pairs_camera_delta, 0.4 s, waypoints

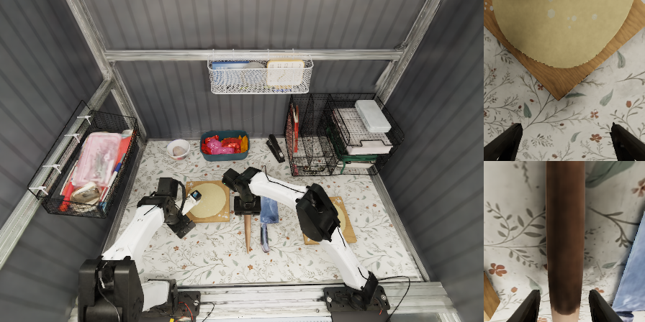R 22 217 933, 2 64 77, 100 -1 -1, 45. L -232 222 855, 1 39 92, 72 64 -28, 88. Camera 882, -1 -63 -77

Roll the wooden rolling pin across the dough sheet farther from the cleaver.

R: position x=+0 y=+2 z=+2 rotation rx=-0.1 ry=+0.1 rz=-0.1 grip=-1
